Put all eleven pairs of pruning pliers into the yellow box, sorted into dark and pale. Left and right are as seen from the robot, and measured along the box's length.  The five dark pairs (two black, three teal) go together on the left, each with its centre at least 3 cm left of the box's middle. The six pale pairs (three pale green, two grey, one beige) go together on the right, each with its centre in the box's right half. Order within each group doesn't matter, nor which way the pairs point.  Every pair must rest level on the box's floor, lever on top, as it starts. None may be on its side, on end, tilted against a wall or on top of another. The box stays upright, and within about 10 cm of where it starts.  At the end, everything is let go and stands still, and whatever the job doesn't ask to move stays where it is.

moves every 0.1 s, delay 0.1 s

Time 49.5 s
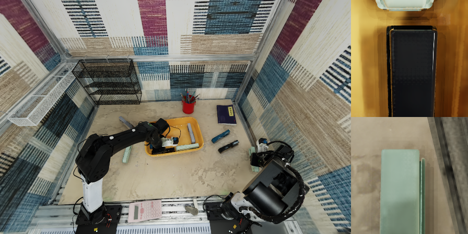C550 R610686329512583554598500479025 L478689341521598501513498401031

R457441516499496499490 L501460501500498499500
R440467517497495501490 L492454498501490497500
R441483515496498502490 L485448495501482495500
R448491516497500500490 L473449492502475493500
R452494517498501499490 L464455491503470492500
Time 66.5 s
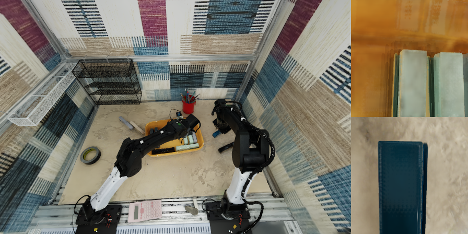C550 R569676370530594518555499416025 L509679370507582557597481515031

R418477493500470503490 L420454492496481498500
R418489493500468503490 L410471500495478498500
R420491496501468503490 L409486503494476499500
R419490499503467504490 L412495502493477499500
R417489503504466505490 L416497500492478498500
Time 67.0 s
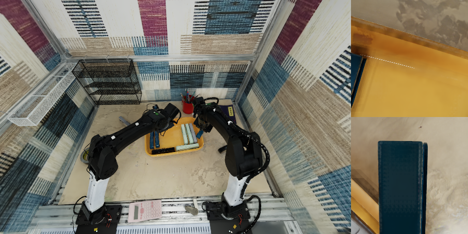C550 R537670367518595527583500444025 L477665371495584554589480540031

R415491506504466506490 L417496498493479496500
R414496507503466506490 L418495498494480495500
R413500505502467505490 L424499497494482494500
R413501504502468505490 L431502498495485494500
R418502504502471505490 L450505497496490495500
